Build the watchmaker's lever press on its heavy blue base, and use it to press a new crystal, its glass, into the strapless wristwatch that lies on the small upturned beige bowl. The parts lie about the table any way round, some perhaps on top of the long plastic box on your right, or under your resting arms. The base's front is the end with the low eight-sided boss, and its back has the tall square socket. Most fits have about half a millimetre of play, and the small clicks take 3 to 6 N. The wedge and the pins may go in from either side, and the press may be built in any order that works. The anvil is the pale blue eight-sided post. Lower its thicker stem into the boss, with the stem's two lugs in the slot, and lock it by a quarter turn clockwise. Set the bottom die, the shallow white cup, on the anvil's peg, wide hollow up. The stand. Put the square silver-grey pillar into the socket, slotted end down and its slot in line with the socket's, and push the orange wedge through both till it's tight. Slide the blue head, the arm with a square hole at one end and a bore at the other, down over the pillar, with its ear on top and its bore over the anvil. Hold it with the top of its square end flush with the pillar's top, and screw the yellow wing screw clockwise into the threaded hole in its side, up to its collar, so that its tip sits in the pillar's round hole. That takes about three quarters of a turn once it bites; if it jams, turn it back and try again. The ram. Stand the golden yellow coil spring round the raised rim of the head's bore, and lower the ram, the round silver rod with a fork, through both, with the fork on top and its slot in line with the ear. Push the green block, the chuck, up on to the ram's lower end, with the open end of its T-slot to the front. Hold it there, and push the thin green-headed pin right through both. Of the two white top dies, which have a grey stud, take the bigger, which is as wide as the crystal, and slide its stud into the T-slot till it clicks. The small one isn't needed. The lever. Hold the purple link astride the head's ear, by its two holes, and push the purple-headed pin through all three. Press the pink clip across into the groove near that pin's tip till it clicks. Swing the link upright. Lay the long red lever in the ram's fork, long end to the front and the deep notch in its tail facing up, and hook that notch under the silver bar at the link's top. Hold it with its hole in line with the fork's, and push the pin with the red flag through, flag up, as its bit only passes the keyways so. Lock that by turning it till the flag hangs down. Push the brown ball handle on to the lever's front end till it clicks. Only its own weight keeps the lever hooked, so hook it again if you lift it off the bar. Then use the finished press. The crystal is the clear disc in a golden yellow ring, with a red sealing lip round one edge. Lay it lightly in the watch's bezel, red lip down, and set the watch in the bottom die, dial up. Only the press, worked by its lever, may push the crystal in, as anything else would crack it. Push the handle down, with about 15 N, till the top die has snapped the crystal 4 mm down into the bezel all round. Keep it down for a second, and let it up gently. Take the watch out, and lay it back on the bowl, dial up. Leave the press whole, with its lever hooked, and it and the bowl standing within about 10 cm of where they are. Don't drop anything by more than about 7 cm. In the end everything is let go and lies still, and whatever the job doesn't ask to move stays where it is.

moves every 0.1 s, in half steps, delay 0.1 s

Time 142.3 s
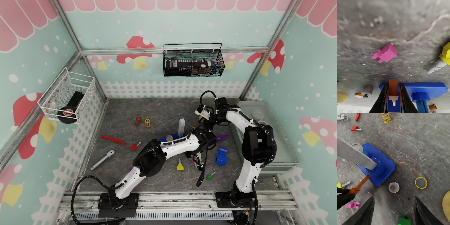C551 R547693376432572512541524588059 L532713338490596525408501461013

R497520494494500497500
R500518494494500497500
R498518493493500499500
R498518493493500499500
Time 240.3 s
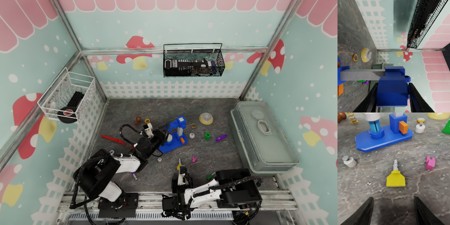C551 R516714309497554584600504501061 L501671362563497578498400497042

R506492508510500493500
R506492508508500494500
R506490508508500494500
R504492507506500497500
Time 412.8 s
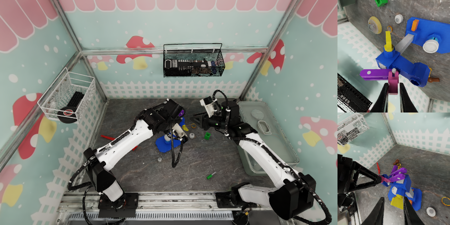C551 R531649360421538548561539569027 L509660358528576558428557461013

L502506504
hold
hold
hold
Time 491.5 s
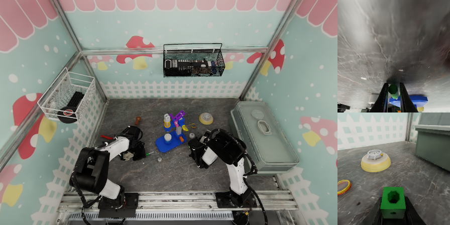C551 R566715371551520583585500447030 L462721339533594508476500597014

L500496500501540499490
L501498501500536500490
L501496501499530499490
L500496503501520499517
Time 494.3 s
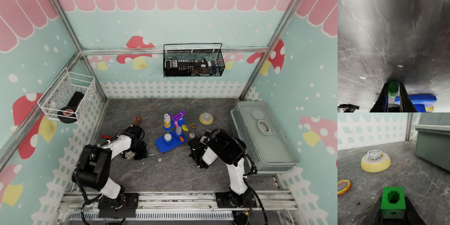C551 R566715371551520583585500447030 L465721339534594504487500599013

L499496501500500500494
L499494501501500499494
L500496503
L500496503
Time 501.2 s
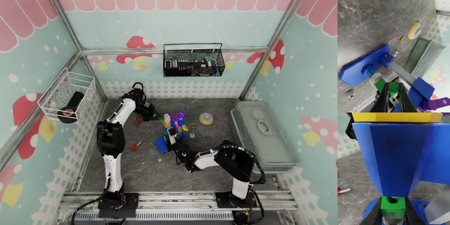C551 R498692362454521586588497547030 L489683385576565501561428533013

R503480500
R503476500
R501478501503502506490
R501482501
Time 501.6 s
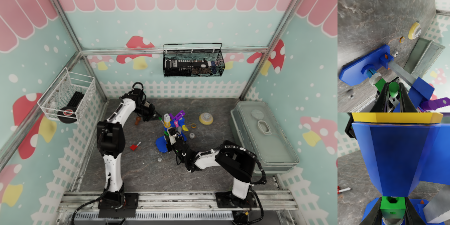C551 R499692362454522586588497547030 L489683385576565501561428533013

R500492500
hold
hold
hold
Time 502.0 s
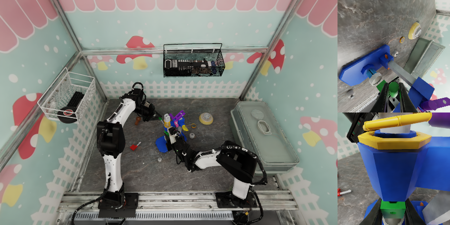C551 R499690362455521587588498547030 L489683385576565501561428533013

hold
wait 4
R501496499
R501496499
R501494499
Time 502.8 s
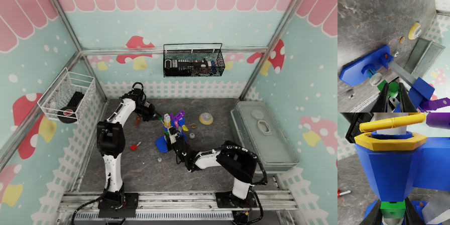C551 R499690363455520587589498546030 L489683385576565501561428533013

R500496497
hold
hold
R501506499
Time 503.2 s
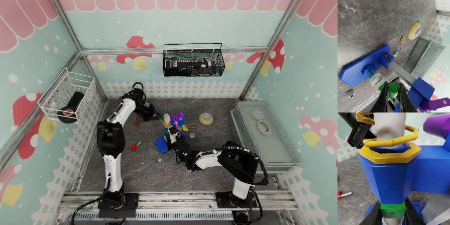C551 R499688362455519587589499546030 L489683385576565501561428533013

R501506499
R501506499
R501506499
R503506500
R503506500
R501506499
R501504499
R501504499
R501504499
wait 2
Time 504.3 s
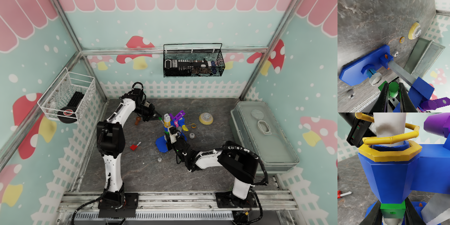C551 R499688362455520587589499546030 L489683385576565502561428533013

hold
R500500500497500500490
hold
R500496500
R497494500
R497492500
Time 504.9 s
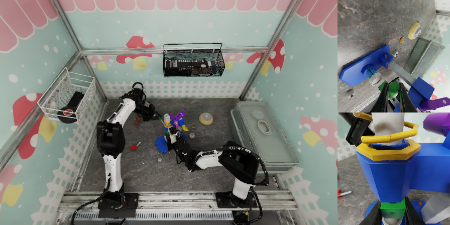C551 R499689362455521587589499546030 L489683385576565502561428533013

R497490500
R496486502
R496484502
R494486503
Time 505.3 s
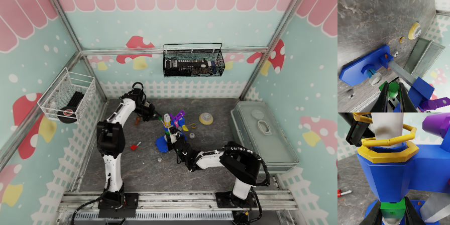C551 R500688362455522587589498546030 L489683385576565502561428533013

R494486503
R493484504
R493484504
R493484504
R492484503
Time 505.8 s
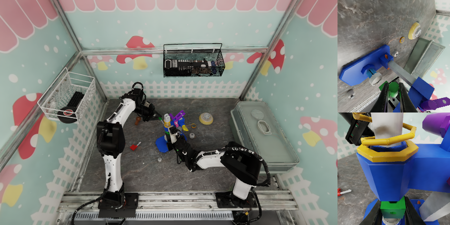C551 R500688362456523587589498546030 L489683385576565502561428533013

R493484502
R494486503
R496490502
R499496501
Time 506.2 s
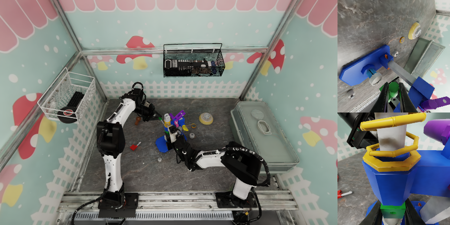C551 R499687362455522587589499546030 L489683385576565502561428533013

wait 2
R500496500
R500494500
R500490500
R497488500
R497486500
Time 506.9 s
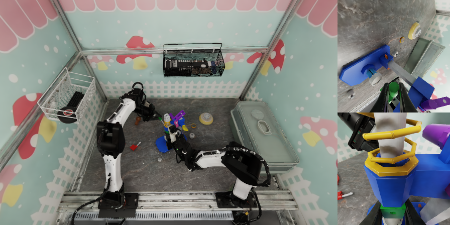C551 R499686362455521587589499546030 L489683385576565502561428533013

R500490500
R501494499
R501496499
R500498500
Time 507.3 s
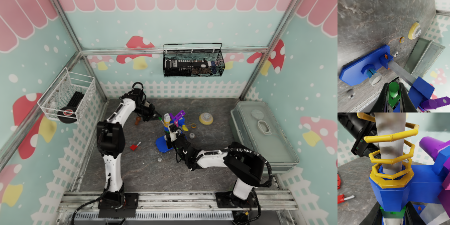C551 R499683362455519587589500546030 L489683385576565502561428533013

R500500500
R500500500
R500498500
hold
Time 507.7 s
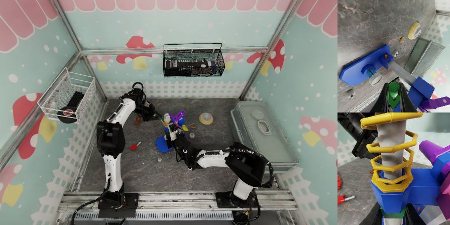C551 R499682362455520587589500546030 L489683385576565502561428533013

hold
hold
hold
hold
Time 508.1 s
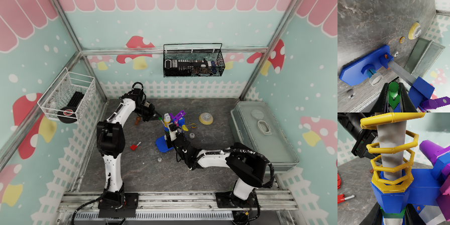C551 R499682362455521587589499546030 L489683385576565502561428533013

hold
hold
hold
L504500496
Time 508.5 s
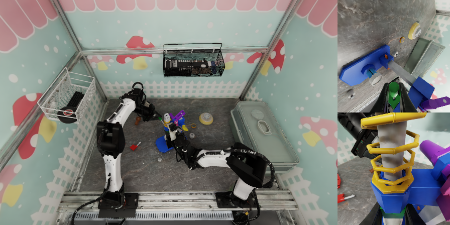C551 R499682362455521587589499546030 L489683385576565502561428533013

L510500490
L514500483500502497490
L515498484
L511496491
L510494496
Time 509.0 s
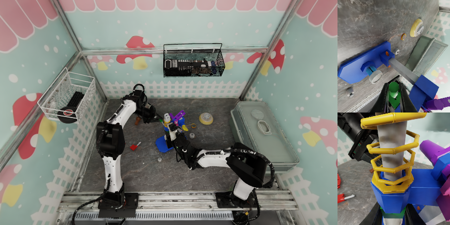C551 R499682362455521587589499546030 L491684382576565499561429534013

L511494494
L511494494
L510494496
L510494498501500499490
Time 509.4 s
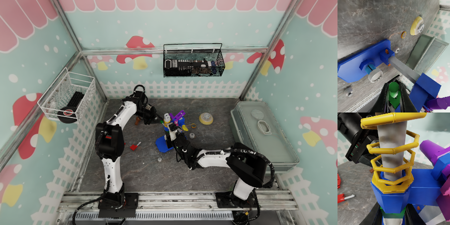C551 R499682362455521587589499546030 L492683380576565499561428534013

L507496498
L506498500
hold
hold
